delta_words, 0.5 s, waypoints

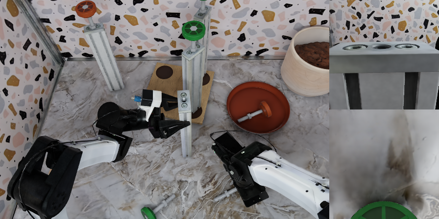R 177 819 220, 18 98 7, 38 0 -92, 84. L 2 604 352, 99 -16 2, 2 1 -100, 61. Camera 853, -7 85 52, 100 8 0

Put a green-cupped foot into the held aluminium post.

R right 0 close 57 L close 41
